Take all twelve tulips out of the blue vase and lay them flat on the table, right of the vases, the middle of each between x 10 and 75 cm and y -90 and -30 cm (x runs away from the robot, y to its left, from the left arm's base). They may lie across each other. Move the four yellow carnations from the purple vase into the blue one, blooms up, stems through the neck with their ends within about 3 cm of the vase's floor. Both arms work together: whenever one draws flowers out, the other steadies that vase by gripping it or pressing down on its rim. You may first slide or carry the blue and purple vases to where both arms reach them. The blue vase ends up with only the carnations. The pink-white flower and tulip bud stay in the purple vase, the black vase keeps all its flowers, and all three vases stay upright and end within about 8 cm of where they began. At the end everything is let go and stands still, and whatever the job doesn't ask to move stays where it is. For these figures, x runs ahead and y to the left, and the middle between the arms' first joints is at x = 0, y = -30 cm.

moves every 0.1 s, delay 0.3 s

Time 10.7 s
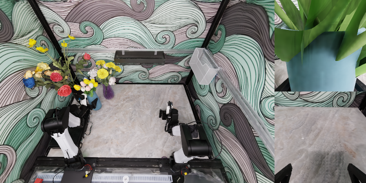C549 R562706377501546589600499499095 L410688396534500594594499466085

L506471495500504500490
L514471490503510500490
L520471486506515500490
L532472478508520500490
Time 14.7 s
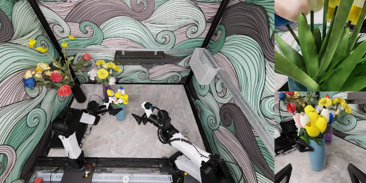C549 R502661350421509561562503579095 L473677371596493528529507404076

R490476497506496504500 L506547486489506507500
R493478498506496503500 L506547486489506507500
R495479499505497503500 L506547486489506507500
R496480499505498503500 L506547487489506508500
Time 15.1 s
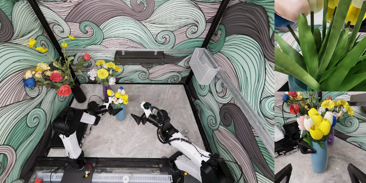C549 R500660349420507559560502580095 L473677371596491528529507404076

R497482500505499503500 L506547487488506508500
R497483500504499503500 L506547487488506508500
R498483500504499503500 L506547487488506508500
R498484500504499503500 L506547487488506508500
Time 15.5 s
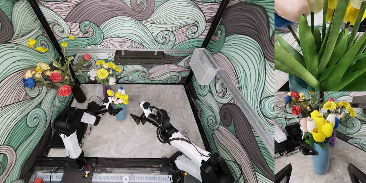C549 R499659349419507558558502581095 L473676371596490528528507404076

R498489499503499502500 L505547487488506508500
R499495499 L505547487488506508500
L505547487488505508500
L505547487488505508500
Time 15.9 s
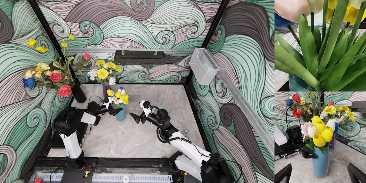C549 R498655349418503558558501582095 L473676371596490527528507404076

L505547487488506508500
L506547486488506508500
L500500500500500500500
hold
L501502499
L501503497
L501503497
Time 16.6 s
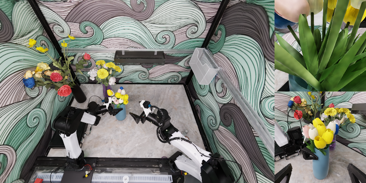C549 R498654349418502557557500582095 L473676371596490528528507404076

L501503497
L501503497500502501518
L501503497500502501518
L501502497501502501512
L501497496
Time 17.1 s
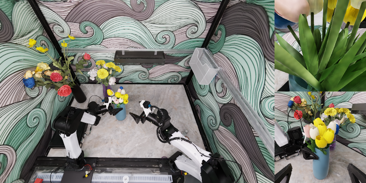C549 R498654349418502557557500582095 L473677371595491528529506405079

L501496496502502499500
L501496497
L492498496500502501500
L484501495498503502500
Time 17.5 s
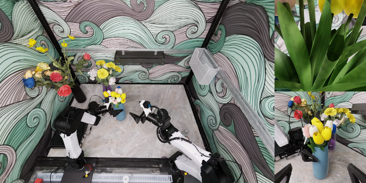C549 R498654349418502557557500582095 L473678371595492529529505404093

L478507494496504503500
L474509494495504504500
L483505494497503503500
L491507493497504503500
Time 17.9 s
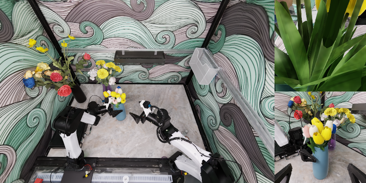C549 R498654349418502557557500582095 L471679370596493526527504404093

L496508493498504502500
L496510495499503502500
L495509497
L496512499498500502500
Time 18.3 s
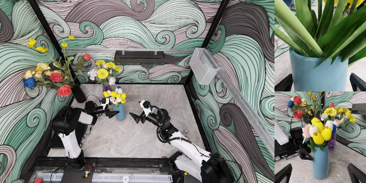C549 R498654349418502557557500582095 L467683370597498524524500403093

L496513499497500502500
L496514499497500501500
L496515499496500501500
L497515499496500501500
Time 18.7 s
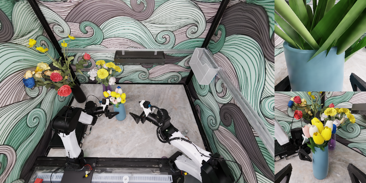C549 R498654349418502557557500582095 L466685369598499521522502402093

L497511498
L497508498
L497506498
L497505498
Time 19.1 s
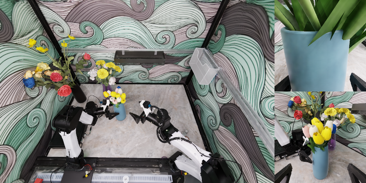C549 R498654349418502557557500582095 L466688369598500522522500402093

L497505498
L497504498
L498503498
L500502499
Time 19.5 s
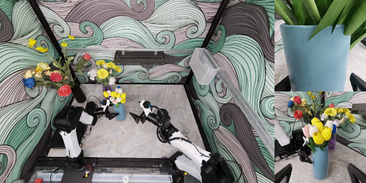C549 R498654349418502557557500582095 L466689369598500522522500402093

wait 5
L503502501
L505502503
L507502504
L508500507
L508496507
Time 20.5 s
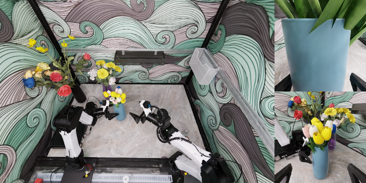C549 R498654349418502557557500582095 L465690369598501522522499402094

L507494506
L506493505
L505492505
L505492505
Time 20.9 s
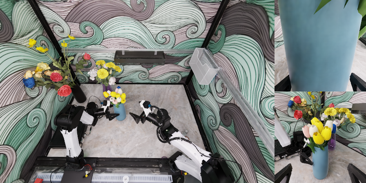C549 R498654349418502557557500582095 L466692370598502522522496402094

L505493505
L504493505
L502494504502499500476
L500496504501499500476
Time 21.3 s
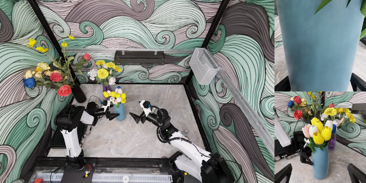C549 R498654349418502557557500582095 L467692370598502521521497402094

L499497501501500500484
L499497501501500500484
L499497501501500500484
L499497501
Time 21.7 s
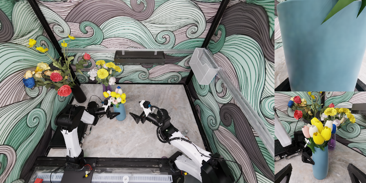C549 R498654349418502557557500582095 L468691371598501522522497402086

L499497501
L499497501
L499497501
L499497500
L500497500
L500497500
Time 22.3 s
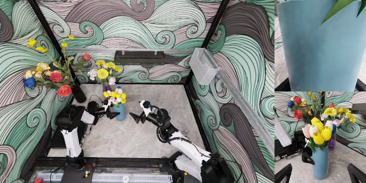C549 R498654349418502557557500582095 L468691371598502521521497402086

L500497500
L499497500
L500497500
L500497500
L500498500
L500498500
R496499504501496500500 L500497500
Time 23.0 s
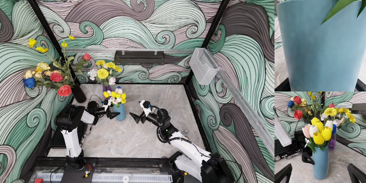C549 R498654349418502557557500582095 L468691371598502521521497402086

R493499508502492499500 L500498500
R486498515504485499495 L500498500
R482498520505480499495 L500498500
R478496520507475499491 L500498500
R476494516509471499493 L500498500
R476492513510470499492 L500498500
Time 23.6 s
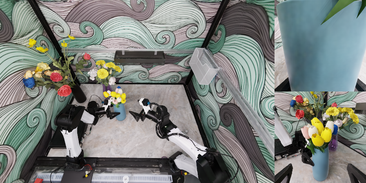C549 R496654353414503551551500586091 L468691371598502521521497402086

R476494512510469499495 L500498500
R470498507508475499500 L500498500
R465502504505481499500 L500498500
R464506499502488499500 L500498500
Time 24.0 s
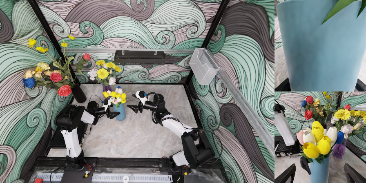C549 R489652363405502530530495595081 L468691371598502521521497402086

R464507497501493499500
R477509499499496499500
R489511502
R496511505498501499495
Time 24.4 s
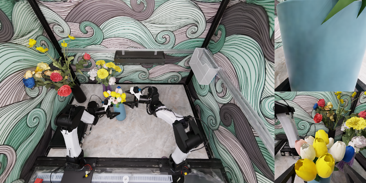C549 R479650365401500512512488599079 L468691371598502522522497402086

R498512505498501499495
R498512505498501499490
R498512505498501499490
R498510504498501499490
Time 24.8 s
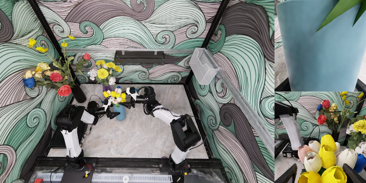C549 R475649364400500509509487599076 L468691371598502522522497402086

R499507503498501499490
R500505501499501499490
R500502500499500499490
R500502499499500499490
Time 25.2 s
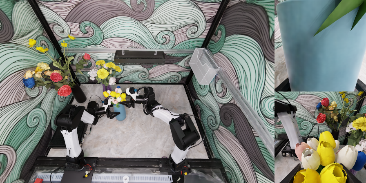C549 R474652365400501509509488599062 L468691371598502522522496402086

R501502499499500500490
R500502499499500500490
R501502500499500499495
R500502500499500499495
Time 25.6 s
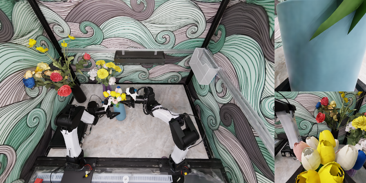C549 R474652365400501510510488599051 L468691371598502522522497402086

R502492499499500499495
R502482498499500499505
R503464498
R502447497499500498500
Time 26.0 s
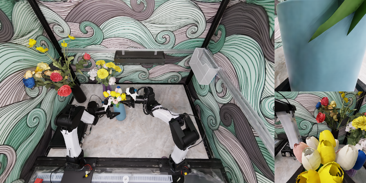C549 R474652365400501510510489599051 L468691371598502522522497402086

R502431496500499498500
R503423495501499498500
R504426494500500497500
R504432493499500496500
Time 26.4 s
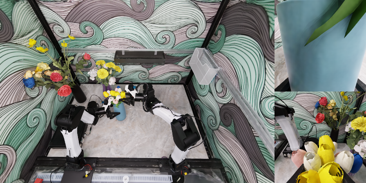C549 R474646366401504510509492599050 L468691371598502522522497402086

R504445493498500496500
R503458495498500496500
R502483499497500497500
R500500502497500497500
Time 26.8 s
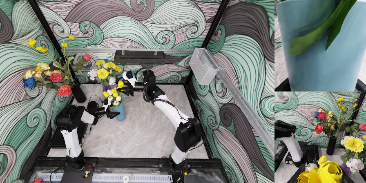C549 R473622366401506510509491599049 L468691371598502522522497402086

R500505502498500498505
R500502501
hold
R500498500
